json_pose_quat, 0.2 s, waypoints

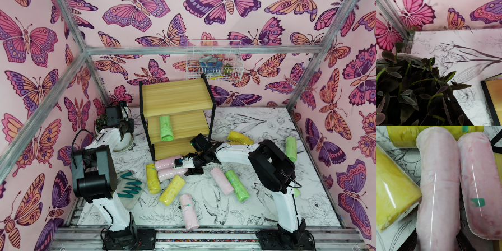R 288 93 28, -4 63 -77, 96 23 14, 41. L 493 390 150, 75 11 -65, 5 -99 -11, 10. Camera -129 66 867, 64 1 -77, 0 -100 -1
{"right": {"position": [0.288, 0.093, 0.028], "rotation": [0.219, -0.566, -0.753, -0.256], "gripper": 0.041}, "left": {"position": [0.493, 0.390, 0.150], "rotation": [0.061, -0.908, 0.001, -0.416], "gripper": 0.010}}

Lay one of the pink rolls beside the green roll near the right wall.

{"right": {"position": [0.290, 0.090, 0.071], "rotation": [0.215, -0.569, -0.747, -0.268], "gripper": 0.000}, "left": {"gripper": 0.000}}
